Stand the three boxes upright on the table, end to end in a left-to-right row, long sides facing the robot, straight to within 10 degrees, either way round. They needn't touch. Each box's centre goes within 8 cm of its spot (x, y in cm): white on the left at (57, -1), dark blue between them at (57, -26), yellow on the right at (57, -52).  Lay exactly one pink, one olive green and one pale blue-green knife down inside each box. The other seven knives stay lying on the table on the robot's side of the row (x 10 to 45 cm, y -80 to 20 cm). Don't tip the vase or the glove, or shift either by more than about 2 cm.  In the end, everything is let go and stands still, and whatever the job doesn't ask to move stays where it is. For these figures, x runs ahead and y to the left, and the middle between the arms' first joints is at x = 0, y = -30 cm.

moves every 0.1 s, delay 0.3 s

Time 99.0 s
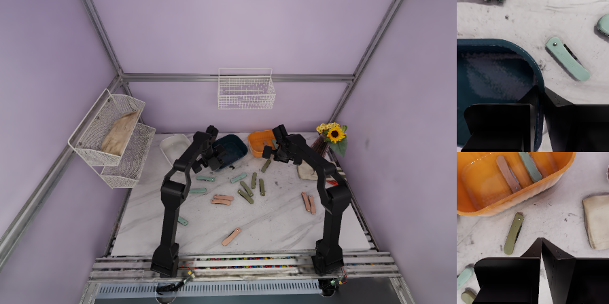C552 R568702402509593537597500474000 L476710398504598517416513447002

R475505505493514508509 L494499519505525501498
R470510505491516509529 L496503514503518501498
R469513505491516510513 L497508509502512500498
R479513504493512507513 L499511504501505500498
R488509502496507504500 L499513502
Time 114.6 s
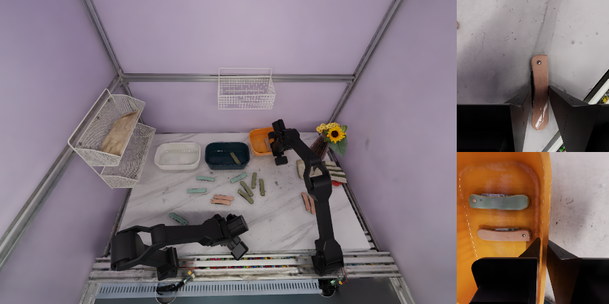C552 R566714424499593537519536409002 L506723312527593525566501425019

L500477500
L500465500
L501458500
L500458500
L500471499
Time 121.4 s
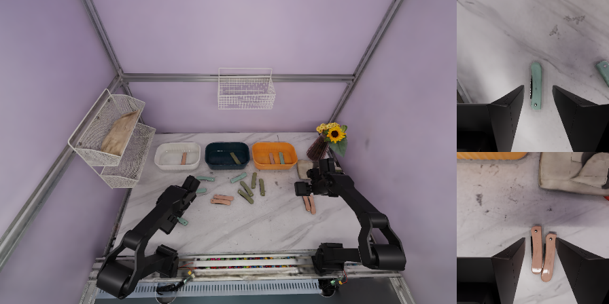C552 R597708360499593537600500502040 L444708332467593517548502588037

hold
R497502500 L500502500
R494503500501499500500 L499504501
R495508500 L499510502
R496513500 L499517501
R498518500 L500523501
R499520501 L501527501
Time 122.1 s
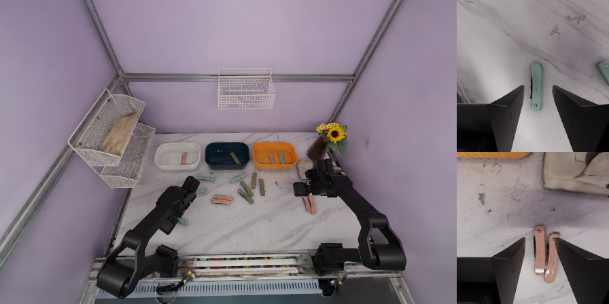C552 R596709360499593537600500503040 L443709332467593517548502588037

R501518500 L501525501
R500516500 L501521501
R500510500 L500513501
R500506500 L500507500
R501504500 L500502501501500499462
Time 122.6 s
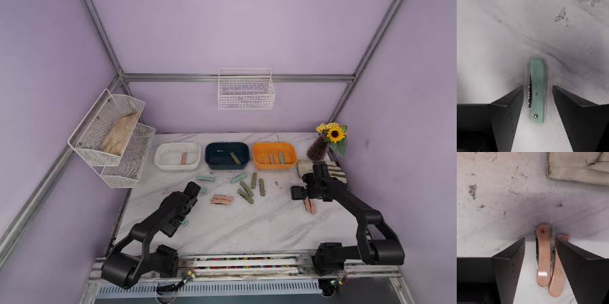C552 R595717360499593538600500503040 L443720332467593516548502588037

R500505499 L500501500500500499462
R500506500 L500500500500500500476
R500507500 L500500500500500500481
R500506500 L500496500500500500481
R500505500 L500492500500500500481
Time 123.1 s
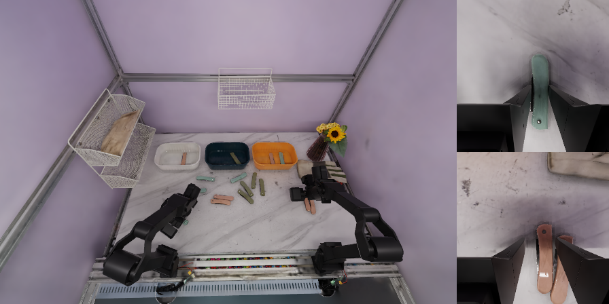C552 R595720360499593538600500503040 L443723332467593517548501588019

R500503500500500500461 L500477500
R500501500500500500460 L500465499
R500501499500500500476 L500459500
R500501500500500500482 L500460499
R500497499500500500482 L500471501
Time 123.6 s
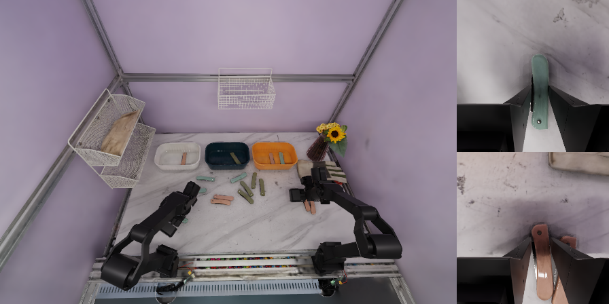C552 R595722360499593538600500503022 L443717332467593517548501588019

R500493499500500500482 L500483500
R500477500 L500493501
R500464501 L500497501
R500459500
R500460500
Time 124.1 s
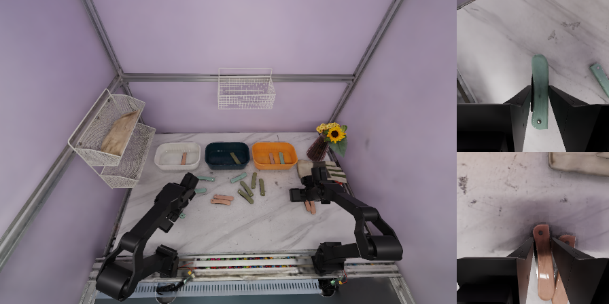C552 R595719360499593538600500503020 L443703332467593517548501588019

R500470500
R500482500
R500494500
R500497500
hold
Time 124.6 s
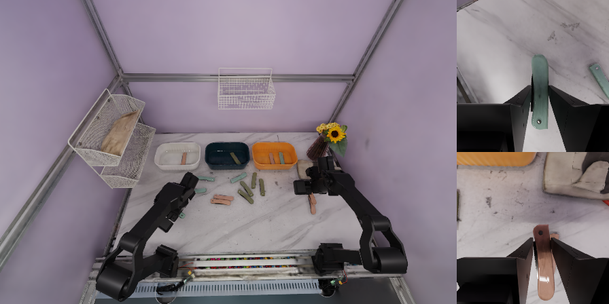C552 R595703360499593538600500503020 L443703332467593517548501588019

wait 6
R495495504501499500490 L501496505500502500490
R490490506 L501492510500504500490
R473479517504496501490 L502493528500510500490
R460472525506494501490 L503497544500516500490
R445478534508491502490 L504498562501521500490
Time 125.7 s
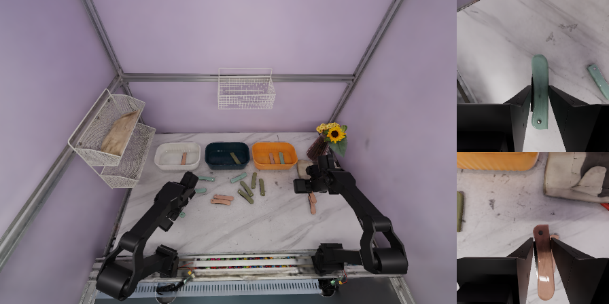C552 R593700361498592539600500505019 L443701334468593518550501586019

R439487540510490502490 L504498571501524501490
R434495542510490502490 L505497575501526501490
R434497543510491502490 L505498575500527501490
R434498542510490502490 L505498575501526501490
R434497542510490503490 L505498574501526501490
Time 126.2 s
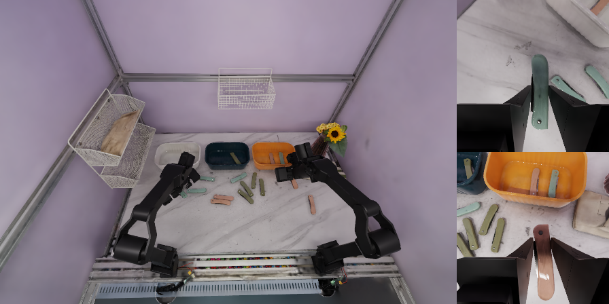C552 R570692376490587549598501517019 L445701360475593527574501567019

R433497542510490504490 L505498573500526501490
R433496542510490504490 L506499573500526501490
R434496542510490504490 L505506564500523500490
R434496542509490504490 L504514555500520500490
R437500540508490504490 L503526535500512500490
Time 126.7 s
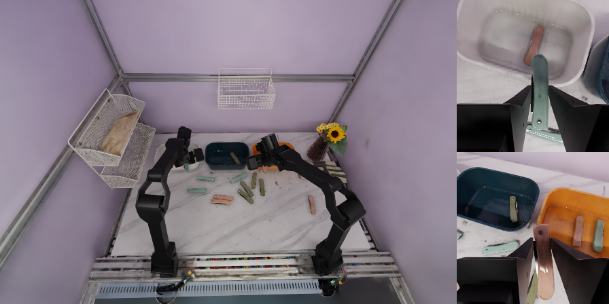C552 R536692397477576560594502534019 L447701398489593535596501527019

R440502538507491503490 L502532520501507500490
R455515529503493501490 L501532509
R468523521500495500490 L500529503
R484534511497497497490 L500518500
R494539504495499496490 L500511500
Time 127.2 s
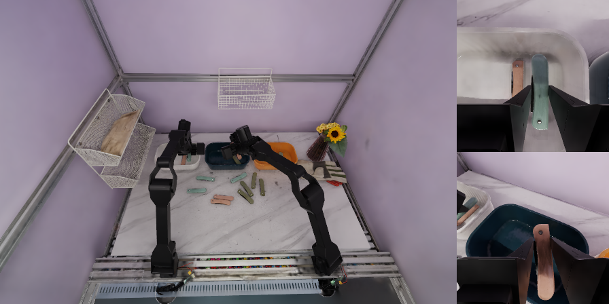C552 R505693416462566565587502549019 L448712417498593537600501503019

R499537501494500495490 L500505500500500500516
R499533500494500496490 L500503500500500500516
R499520500496500498490 L501502499499500500515
R500512500
R500506500499500499517 L500496499
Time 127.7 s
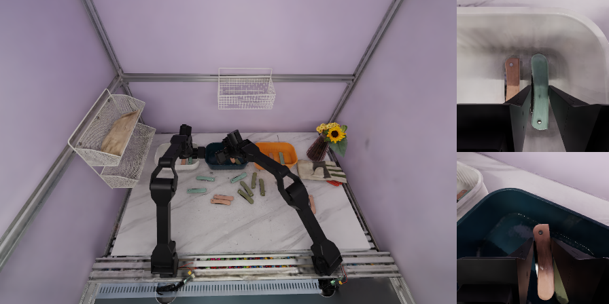C552 R499709420463572559585501552019 L448719418499593537600501502028

R500503500500500499517 L500491499
R500502500500500500516 L502477491500507500500
R501501500 L504465484500513500500
R503497496499501500500 L508465471500525501500
R507493493 L511469462500533501500
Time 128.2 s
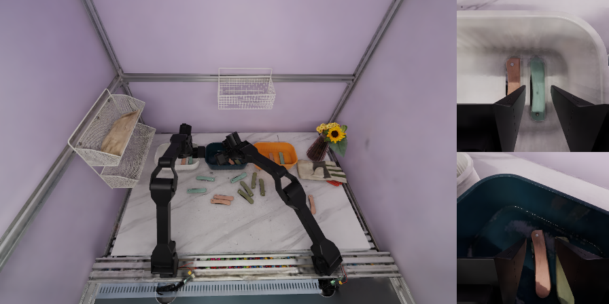C552 R499714420465574558586501552035 L448715416499593537600501501033

R518483480498506499500 L513484455500540501500
R528474470497510499500 L513494452500542502500
R540477459494514498500 L513501451500543502506
R546482453492515497500 L512502451500543502506
R550493449489516497505 L513503451500543501505
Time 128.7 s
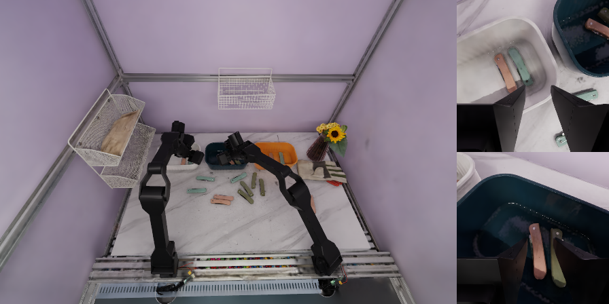C552 R504708415468575558588501547035 L452702401517593533588500453033

R550500448488517497505 L513505450500543501500
R550507447486517497500 L511513456500538501500
R550510449486516497500 L510518463500533501500
R542516456488514499500 L506517476499521500500
R535521463490512499500 L504511486500512500500
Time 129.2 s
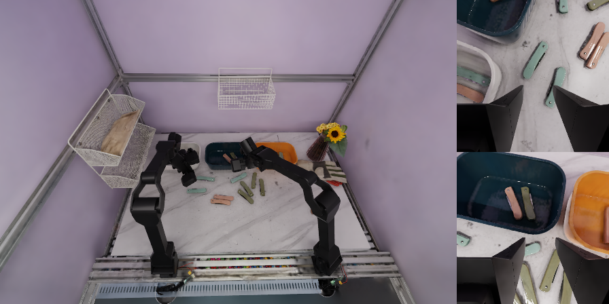C552 R529701389490586550598501519040 L459703374535593510526501403039

R522517477494508500500 L502505495500505500500
R513511487497504500500 L501503497
R505504495 L500500500
R501502498
hold
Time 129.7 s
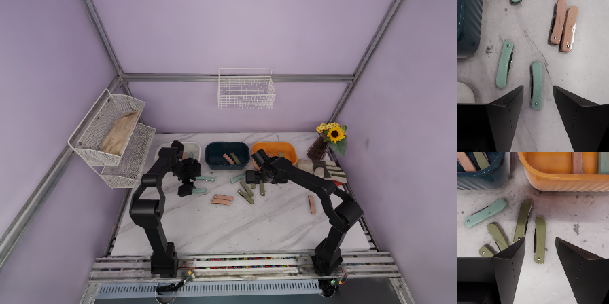C552 R544707374499592538600500501040 L461708368537593502505500400039

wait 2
R500502500 L501501500
R500504500499501500500 L501504499
R501512500 L502511499
R501517500 L501517500
R500524501 L500523501
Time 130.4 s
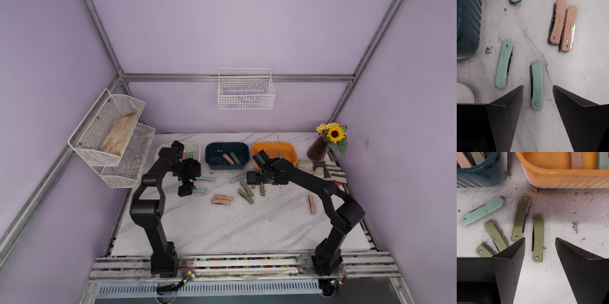C552 R545708373499592538600500501040 L461708367537593502505500400039

R499528501 L500527501
R500526501 L500525501
R500521500 L501521500
R500513500 L500513500
R500507500 L500507500
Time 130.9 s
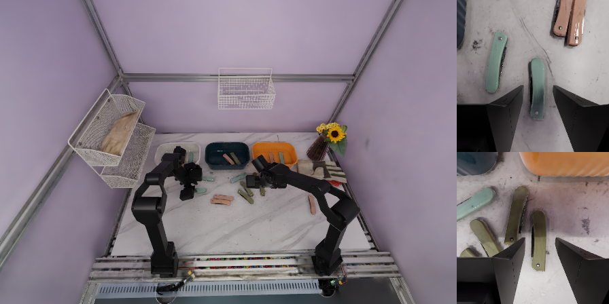C552 R545719373500593537600500500040 L462720367537593502505500400039

R500503500500500500461 L500502501500500500461
R500502500500500500461 L500502500500500500461
R501501500500500500477 L500501500500500500475
R500502499500500499482 L500501500500500500482
R500497499500500500482 L500496500500500500482
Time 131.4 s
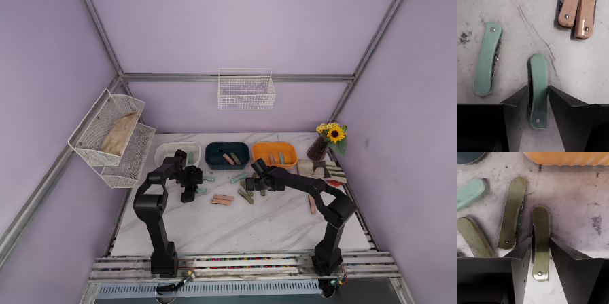C552 R545723373500593537600500500022 L462723367537593502505500400022

R500493499500500500482 L500492499500500500482
R500478499 L500478499
R501465500 L500465500
R501458500 L500458500
R501459500 L500458499
